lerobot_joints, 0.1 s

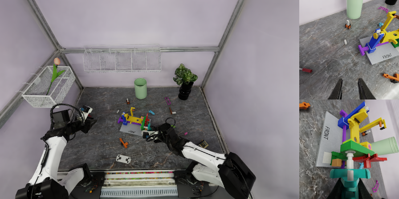R joints 43 64 25 9 1 -54, 255 -77 124, 65 57 -49, 68 -17 71, 25. L joints 17 57 44 -35 36 35, 288 284 186, 67 -43 -61, -54 -84 -1, 23. Camera -117 -55 878, 63 -1 -77, -2 -100 0
{"right_j1.pos": 42.5, "right_j2.pos": 64.0, "right_j3.pos": 24.6, "right_j4.pos": 9.4, "right_j5.pos": 0.6, "right_j6.pos": -54.1, "right_grip.pos": 28, "left_j1.pos": 16.5, "left_j2.pos": 57.2, "left_j3.pos": 44.2, "left_j4.pos": -35.5, "left_j5.pos": 36.0, "left_j6.pos": 34.9, "left_grip.pos": 26}

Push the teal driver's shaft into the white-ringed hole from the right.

{"right_j1.pos": 42.7, "right_j2.pos": 64.0, "right_j3.pos": 24.6, "right_j4.pos": 9.8, "right_j5.pos": 1.2, "right_j6.pos": -53.9, "right_grip.pos": 0, "left_j1.pos": 16.5, "left_j2.pos": 57.2, "left_j3.pos": 44.2, "left_j4.pos": -35.5, "left_j5.pos": 36.0, "left_j6.pos": 34.9, "left_grip.pos": 26}
